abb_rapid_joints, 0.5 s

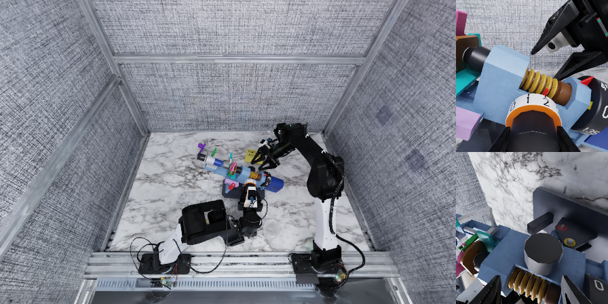R joints 13 128 116 -82 -51 10, 379 -82 156, -22 74 -63, -8 -66 -75, 56. L joints -72 124 46 78 -68 -1, 271 -44 120, 100 -9 2, -9 -100 2, 43. Camera -132 55 878, 63 0 -78, 0 -100 0
T_ROB_R: MoveAbsJ [12.7,128.1,115.6,-82.1,-51.1,9.7], vmax, fine, tool0;
T_ROB_R: g_MoveTo 55.7;
T_ROB_L: MoveAbsJ [-72.3,123.5,46.0,77.8,-67.8,-0.7], vmax, fine, tool0;
T_ROB_L: g_MoveTo 43.0;

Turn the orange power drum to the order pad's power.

T_ROB_R: MoveAbsJ [9.6,130.7,119.6,-83.2,-51.4,6.1], vmax, fine, tool0;
T_ROB_R: g_MoveTo 55.9;
T_ROB_L: MoveAbsJ [-72.5,123.3,46.1,77.4,-68.0,-3.1], vmax, fine, tool0;
T_ROB_L: g_MoveTo 27.6;
